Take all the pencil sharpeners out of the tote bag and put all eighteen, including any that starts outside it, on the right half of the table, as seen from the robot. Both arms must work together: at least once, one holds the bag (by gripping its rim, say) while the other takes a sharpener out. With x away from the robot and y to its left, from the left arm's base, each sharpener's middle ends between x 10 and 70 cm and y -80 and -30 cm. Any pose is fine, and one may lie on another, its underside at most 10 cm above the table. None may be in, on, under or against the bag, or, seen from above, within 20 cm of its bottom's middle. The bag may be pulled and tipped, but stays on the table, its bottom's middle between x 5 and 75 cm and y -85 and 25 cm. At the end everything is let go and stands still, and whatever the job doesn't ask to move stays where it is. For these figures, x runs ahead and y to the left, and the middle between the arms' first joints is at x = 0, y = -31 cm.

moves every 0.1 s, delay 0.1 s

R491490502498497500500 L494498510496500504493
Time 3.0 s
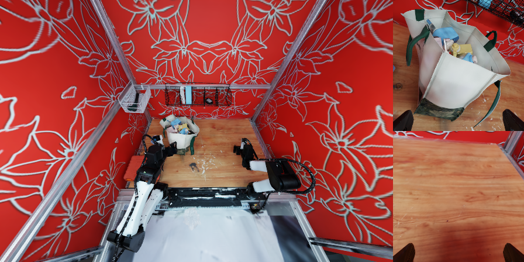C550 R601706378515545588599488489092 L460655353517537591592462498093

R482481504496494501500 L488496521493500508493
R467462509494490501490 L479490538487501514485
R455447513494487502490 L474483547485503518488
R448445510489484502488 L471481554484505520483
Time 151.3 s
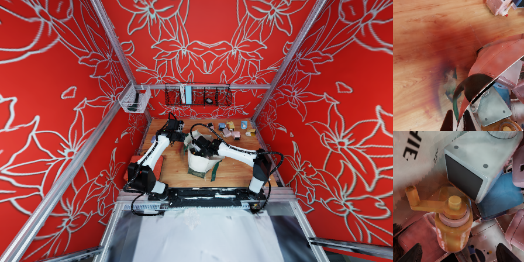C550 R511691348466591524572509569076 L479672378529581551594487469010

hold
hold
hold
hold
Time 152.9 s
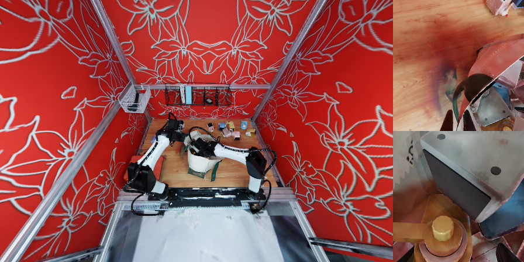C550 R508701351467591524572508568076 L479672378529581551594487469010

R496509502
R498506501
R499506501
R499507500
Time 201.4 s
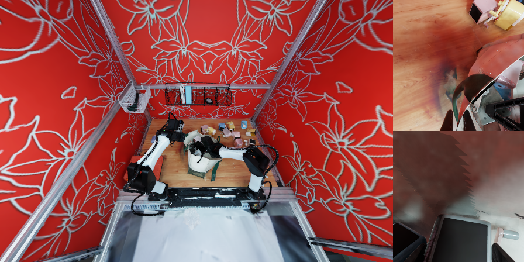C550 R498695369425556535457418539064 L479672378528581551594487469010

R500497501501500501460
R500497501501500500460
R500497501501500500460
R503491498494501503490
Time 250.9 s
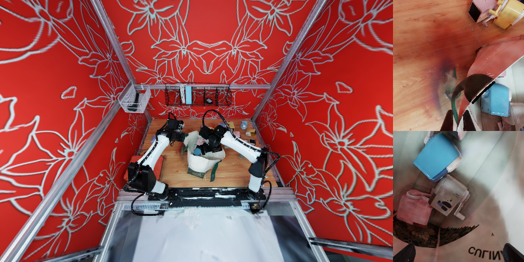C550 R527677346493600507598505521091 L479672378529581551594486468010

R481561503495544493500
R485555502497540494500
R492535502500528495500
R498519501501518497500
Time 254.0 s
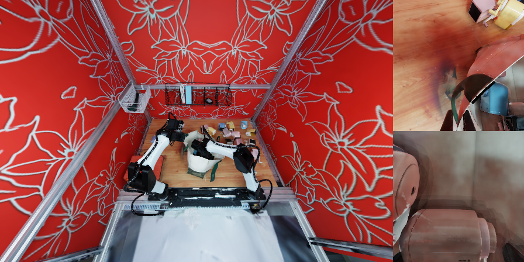C550 R521710345507600499596493472091 L479672378529581551594486468010

R496501505
R496501506502500502500
R497501505
R496501505
R496501504
R496501504
R496501504
R497500503
R497500502
R498500501
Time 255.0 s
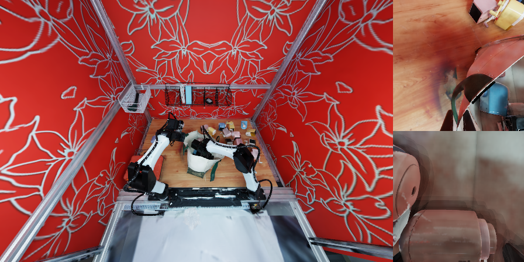C550 R520710345506600501596494472091 L479672378529581551594486468010

hold
hold
L501501498
L501501498
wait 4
R499500500500500501460
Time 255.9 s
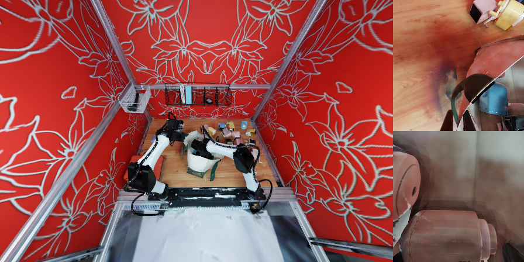C550 R520710346506600501596495472091 L479672379529581551594486468010

R499500500500500501460
R504499497498500498460
R506499495498500498460
R506499495498500498460
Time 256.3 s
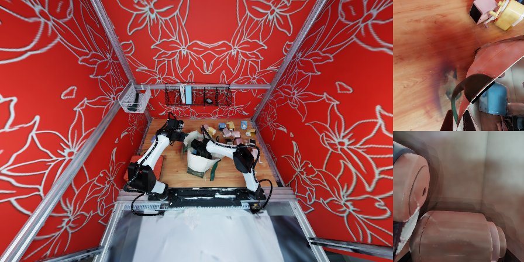C550 R518711347503600503596498472076 L479672379529581551594486468010

R506487498502496498490
R507475500505491498490
R508459502510486498490
R510442504514482499490
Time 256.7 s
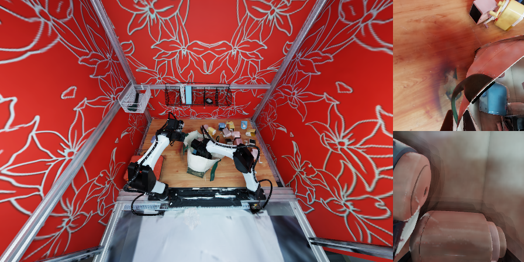C550 R519710347504600503597497476076 L479672379529581551594486468010

R514422506517478502490
R514408507519474505490
R518404506518473508490
R523406504516474509490
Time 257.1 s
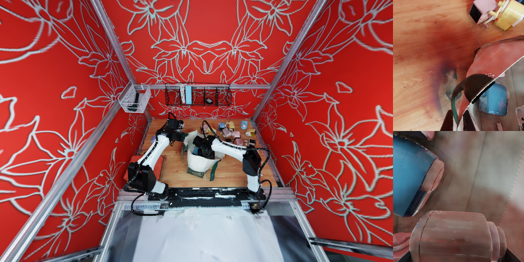C550 R523694348500599515600501496076 L479672379529581551594486469010

R529412499515472508490
R534417495514470507490
R536421486515467506490
R536422478516464505490
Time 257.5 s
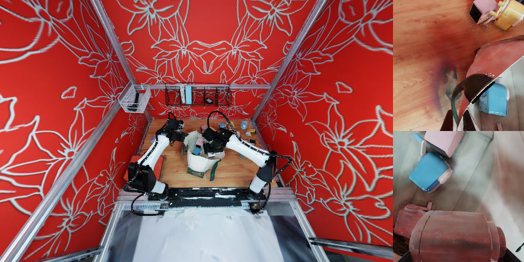C550 R532672348488596525597507522076 L479672379529581551594486469010

R537427469517461504490
R538432464517460503490
R535444464516463502490
R531453465514467502490
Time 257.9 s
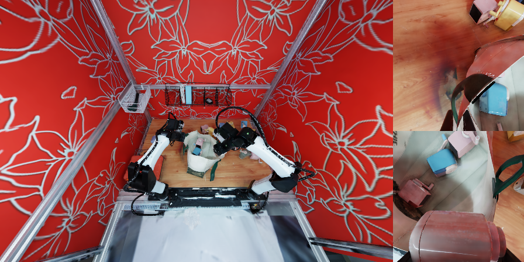C550 R545653341475592531583504555076 L479672379529581551594486469010

R518468476510477502490
R508478486507486502490
R501484494505492503490
R499486497504496504490
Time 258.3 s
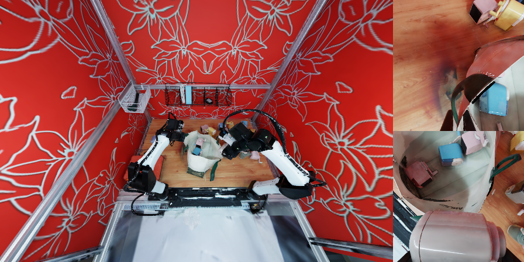C550 R552647335470590531569498572076 L479672379529581551594486469010

R498485498504497505490
R497485498504498506490
R498486499503499506490
R499490499503500505490
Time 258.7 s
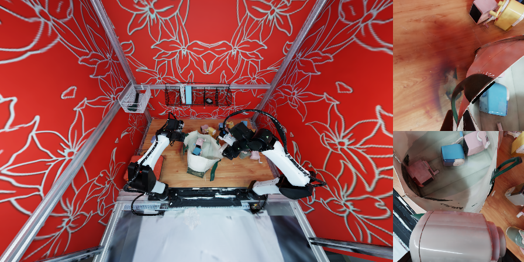C550 R552645334469590531567498574076 L479672379529581551594486469010

R499492500503500504490
R499494500502500503490
R498497502
R498500502
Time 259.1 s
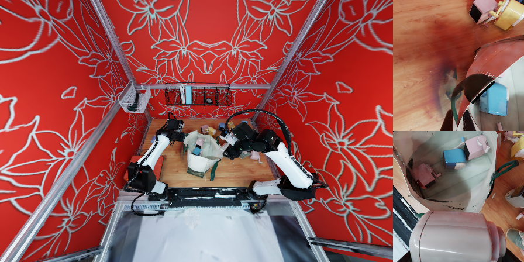C550 R552643333465588533567499574076 L479672379529581551594486469010

R498500502
R499501502
hold
hold
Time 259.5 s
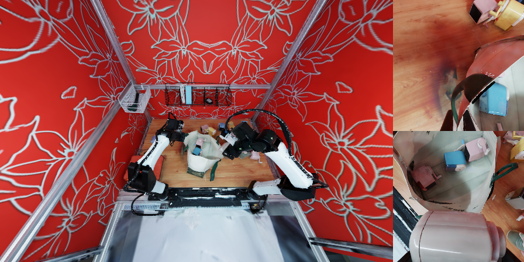C550 R552643334465587533567499574076 L479672379529581551594486469010

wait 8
R509501510499506499490
R518501519499511499490
R533502534499519498490
R542501542498524498490
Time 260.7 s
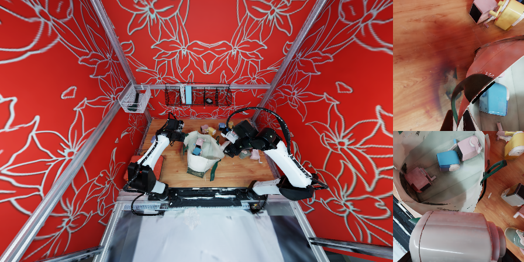C550 R555644338468588535573499568076 L479672378529581551594486469010

R546512546495526496490
R546524544492525495490
R538544534486520492490
R531559528482516492490
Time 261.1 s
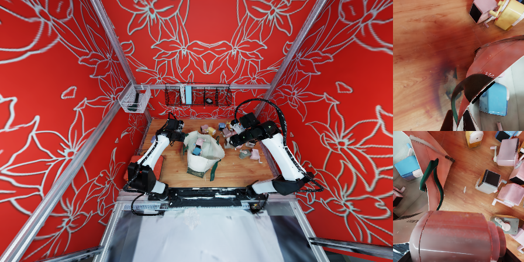C550 R568647352480590538588500547076 L479672378529581551594486469010

R523571519479511491490
R518575514479509491490
R514569509483506492490
R512562506486505493490
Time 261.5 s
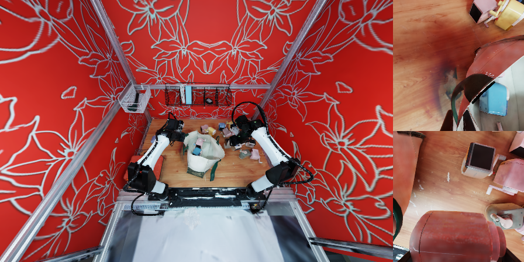C550 R576670360494598516595500533076 L479672378529581551594486469010

R509555502491504495490
R508552500494503496490
R506547497497501497490
R504542498498501497490
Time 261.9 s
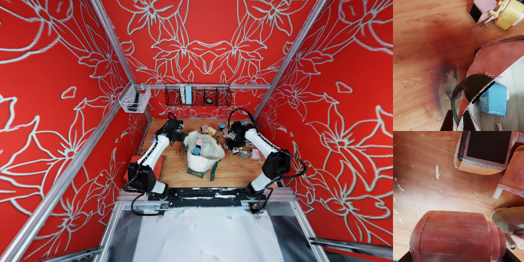C550 R578689361497600506595501530076 L479672378529581551594486469010

R504534499
R503527500
R504524500
R504523500
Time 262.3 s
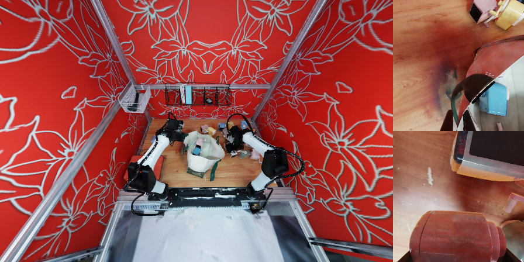C550 R578699362497600507595501530076 L479672378529581551594486469010

R505524498498501497490
R506524497497501497490
R506517495497501497517
R506511495497500497517
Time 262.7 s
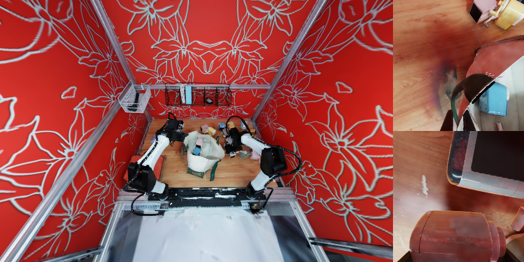C550 R578705364497600508596501530076 L479672378529581551594486469010

R505506493497500497515
R506506490496500497500
R507506488495500496500
R507506488495500496500
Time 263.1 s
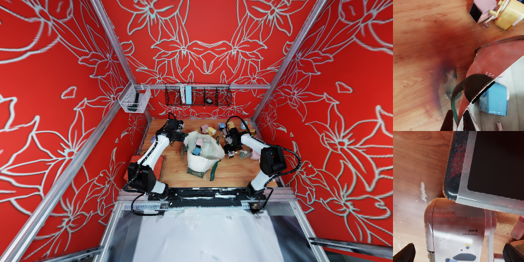C550 R578706365496599510596501529091 L479672378529581551594486469010

R506492488495500497500
R505478489495500497500
R504458492496500498500
R502442497
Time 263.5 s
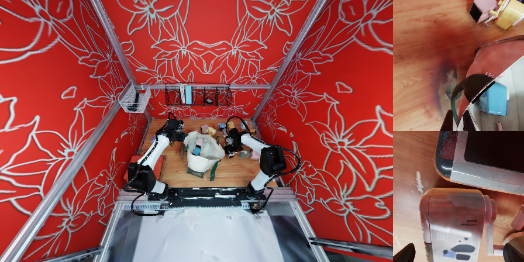C550 R579704363499600505596500529091 L479672378529581551594486469010

R499427496502500500500
R498419490504500501500
R494414484509498503500
R490414481513496505500
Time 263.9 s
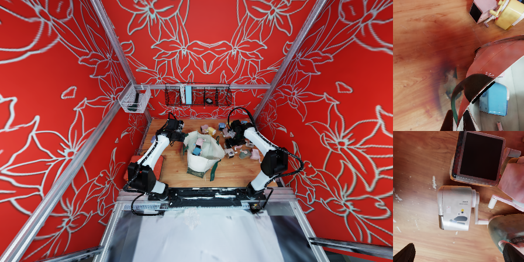C550 R578684366498599511596499529091 L479672378529581551594486469010

R480418477516492506500
R472422476518490507500
R458435472516485508500
R448445469514481508500
